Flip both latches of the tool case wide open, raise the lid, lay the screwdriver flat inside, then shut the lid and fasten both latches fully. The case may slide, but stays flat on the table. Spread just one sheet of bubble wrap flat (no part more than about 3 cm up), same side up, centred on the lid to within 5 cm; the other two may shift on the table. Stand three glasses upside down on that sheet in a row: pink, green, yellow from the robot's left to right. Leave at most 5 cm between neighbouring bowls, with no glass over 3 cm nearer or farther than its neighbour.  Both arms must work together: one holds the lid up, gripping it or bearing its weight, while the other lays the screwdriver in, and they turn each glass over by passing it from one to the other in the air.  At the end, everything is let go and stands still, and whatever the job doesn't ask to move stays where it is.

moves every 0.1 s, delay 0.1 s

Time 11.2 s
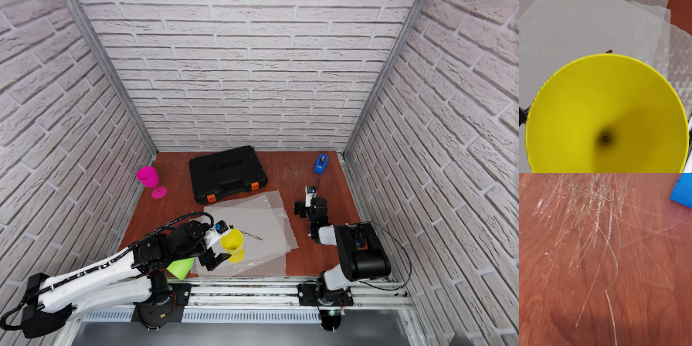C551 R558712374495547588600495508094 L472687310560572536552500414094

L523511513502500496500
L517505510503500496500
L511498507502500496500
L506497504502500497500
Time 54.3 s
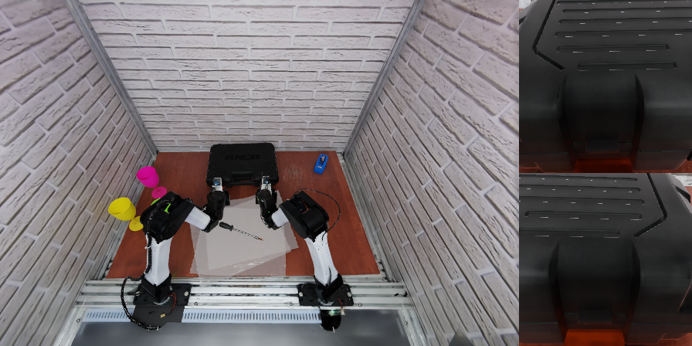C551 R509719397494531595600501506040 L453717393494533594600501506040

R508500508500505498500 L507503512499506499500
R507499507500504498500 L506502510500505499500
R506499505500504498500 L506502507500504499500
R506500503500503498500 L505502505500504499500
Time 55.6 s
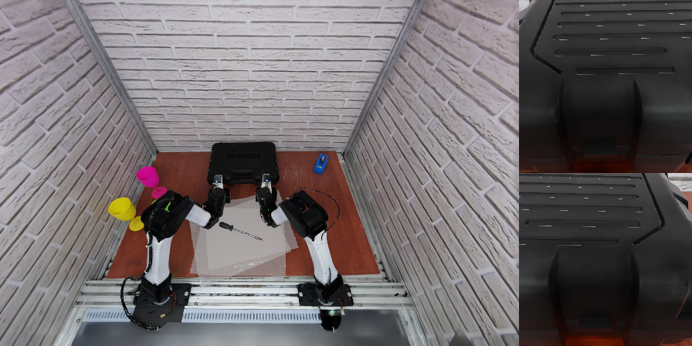C551 R509716400496529596600502503049 L454716396496533594600501504051

R502512484485497496500 L493503482488500500500
R504510479473496494500 L492498478477500500500
R505506477464496493500 L493494477468501500500
R505506482458496493500 L495497484463501499500
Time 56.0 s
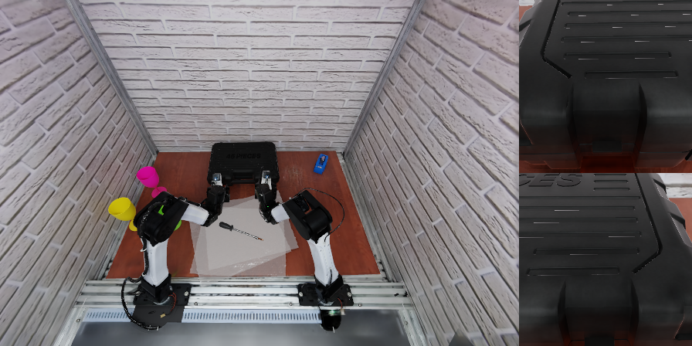C551 R508712400496534594600504503055 L453713394495541591600501505056

R508513484454496492500 L496503490459502500500
R511526484458497491500 L495513489465502501500
R512533480463497491500 L495518487471502501500
R511542473470497491500 L496527481477502502500
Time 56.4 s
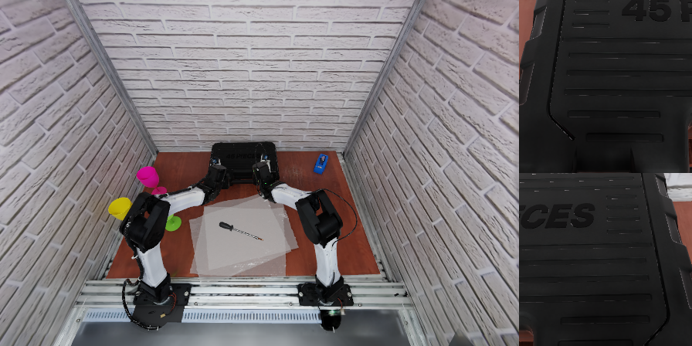C551 R506699407494552585600507503055 L453702399496560580600499506056

R510547471475496491500 L498529481483502502500
R510550471478497492500 L498527483487502501500
R509545474481497493500 L499523486490501500500
R508540477483497493500 L500520489492501500500
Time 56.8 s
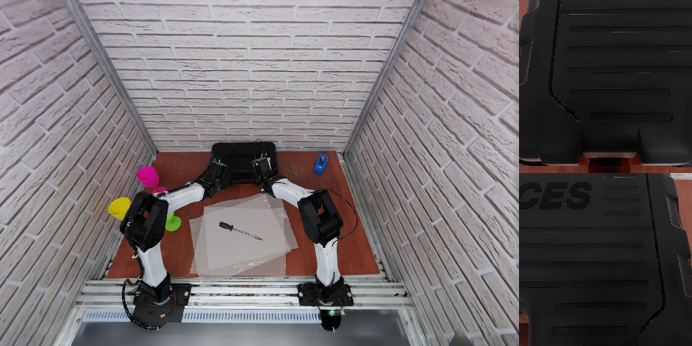C551 R507700405494561579600505504055 L453704397496568573600501505056

R508537478485498494500 L500518490493501500500
R508534480487498494500 L500515492494501500500
R508527483489499495500 L499510493496501500500
R507519487492499496500 L499507495
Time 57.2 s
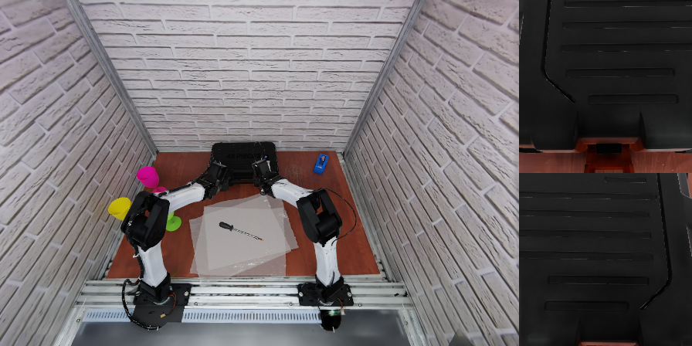C551 R507705403494566575600503505055 L453707395496571570600501505056

R505511492495500497500 L498505497
R503505496498500498500 L498503498
R501501499
hold
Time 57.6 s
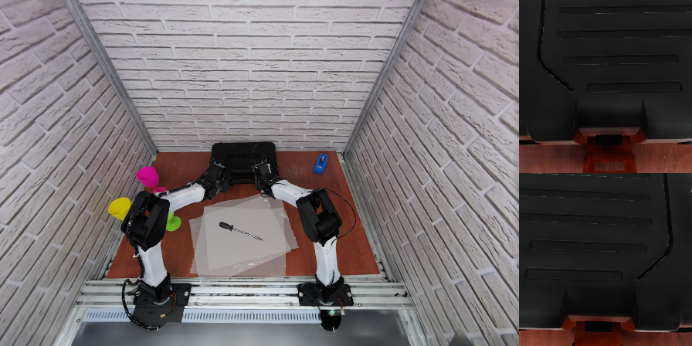C551 R509710399496571570600500505055 L453709394497573569600501504056

hold
hold
hold
hold
R500499501500500500460 L500499501500500500460
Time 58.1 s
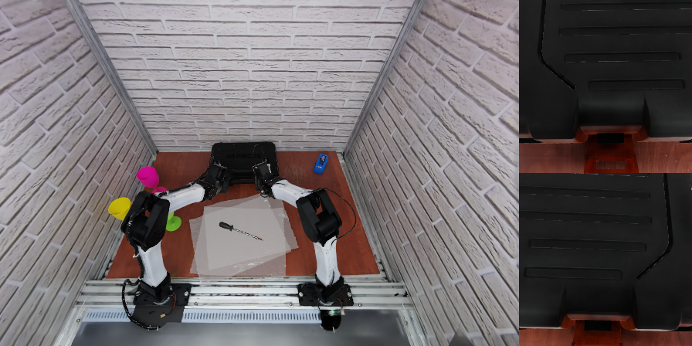C551 R509710399496571570600500505055 L452709394497573568600501504056

R500499501500500500460 L500499501500500500460
R500500501501500500468 L500499501501500500469
R500500501501500500489 L501500502501500500490
R500506501 L502506503
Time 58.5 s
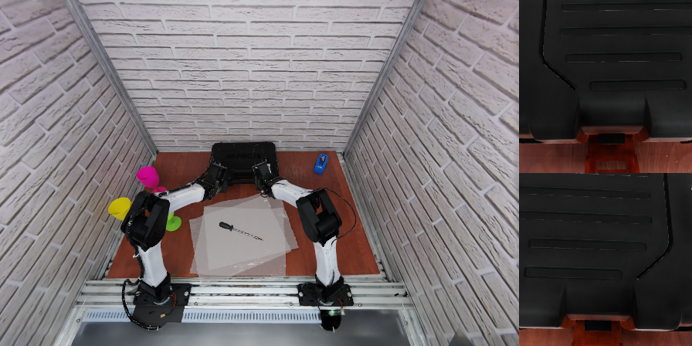C551 R509710399496571570600500505006 L452709394497573568600501504007

R499511502 L504511505
R499518501 L505519506
R499522501 L505523505501500499500
R500520500 L504522503
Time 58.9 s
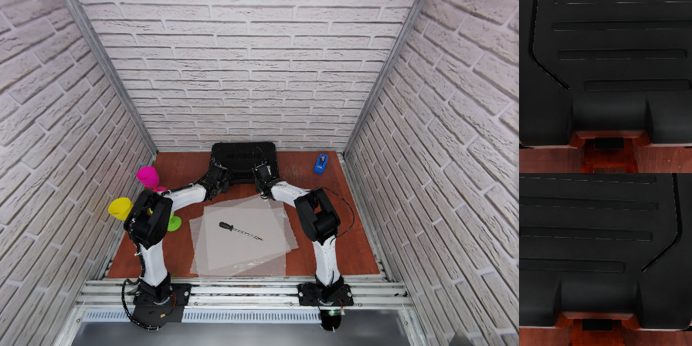C551 R509714399497572570600500505002 L453713395497573568600501504003

R499517500 L504518502
R500518497 L503520499
R501521495 L502522496
R502521495 L501523494
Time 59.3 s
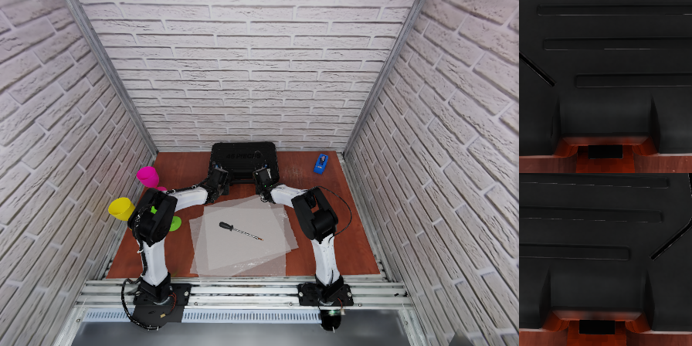C551 R509719399496570571600501505002 L453717396497571570600500504003

R502521494 L501522494
R502522493 L501522494
R502524491497500499500 L501523493
R502523490496500498500 L500521493497500501500
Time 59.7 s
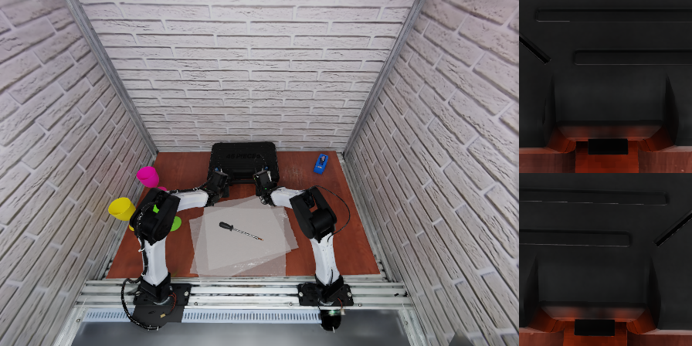C551 R509721400495568573600501505002 L453721396498571571600499505003

R502522490495500498500 L501519492497500502500
R502519490495500498500 L501515492497500502500
R502518489495500498500 L500515492497500502500
R502517489495500498500 L501514492496500502500
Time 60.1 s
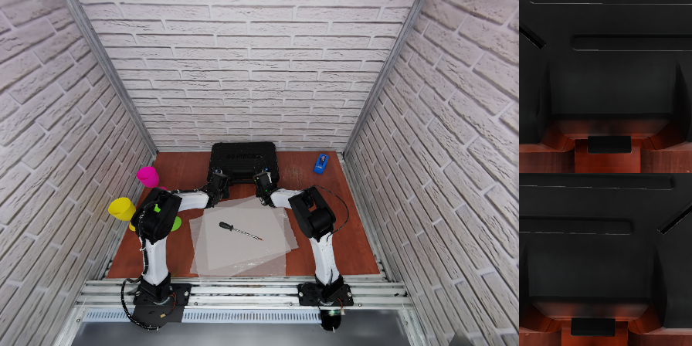C551 R509723400495567574600502505002 L453722395498570571600498505003

R502517489494500497500 L501514492496500502500
R502516489494500497500 L501514492496500502500
R502516489494500497500 L501514492496500502500
R502516490494500498500 L500513493496501502500
